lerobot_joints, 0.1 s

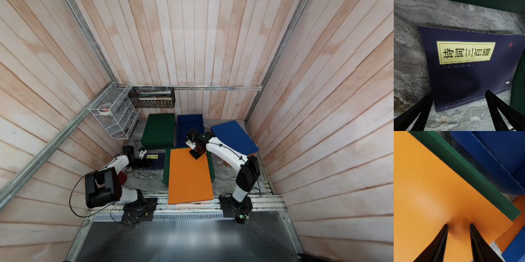R joints 45 97 90 -68 0 -1, 262 -51 168, 18 17 -97, 70 -72 0, 40. L joints 18 81 39 -37 21 14, 255 325 27, 28 -27 -92, -2 -96 28, 89. Camera -118 -50 874, 64 -1 -77, -1 -100 0
{"right_j1.pos": 45.0, "right_j2.pos": 97.1, "right_j3.pos": 90.1, "right_j4.pos": -68.2, "right_j5.pos": 0.5, "right_j6.pos": -0.8, "right_grip.pos": 44, "left_j1.pos": 18.4, "left_j2.pos": 80.8, "left_j3.pos": 39.4, "left_j4.pos": -36.8, "left_j5.pos": 20.6, "left_j6.pos": 14.3, "left_grip.pos": 98}

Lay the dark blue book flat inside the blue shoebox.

{"right_j1.pos": 45.0, "right_j2.pos": 99.4, "right_j3.pos": 88.1, "right_j4.pos": -70.6, "right_j5.pos": 0.5, "right_j6.pos": -0.8, "right_grip.pos": 44, "left_j1.pos": 15.6, "left_j2.pos": 78.2, "left_j3.pos": 37.5, "left_j4.pos": -33.0, "left_j5.pos": 18.6, "left_j6.pos": 7.2, "left_grip.pos": 98}
